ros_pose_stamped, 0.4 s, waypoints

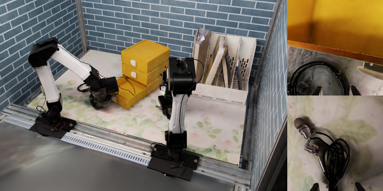R 257 -193 27, 13 10 -99, 61 -79 0, 42. L 203 145 25, 51 16 -85, -12 -96 -25, 32. Camera -777 -466 919, 75 29 -60, 36 -93 0
right_pose: {position: {x: 0.2571, y: -0.1932, z: 0.0274}, orientation: {x: -0.943, y: -0.322, z: -0.076, w: 0.026}}
right_gripper: {position: 0.0425}
left_pose: {position: {x: 0.2029, y: 0.1448, z: 0.0254}, orientation: {x: -0.957, y: 0.090, z: -0.255, w: 0.107}}
left_gripper: {position: 0.0321}

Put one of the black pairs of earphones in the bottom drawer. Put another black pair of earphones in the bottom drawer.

right_pose: {position: {x: 0.2569, y: -0.1922, z: 0.0079}, orientation: {x: -0.944, y: -0.321, z: -0.075, w: 0.026}}
left_pose: {position: {x: 0.2044, y: 0.1400, z: 0.0093}, orientation: {x: -0.955, y: 0.099, z: -0.263, w: 0.090}}
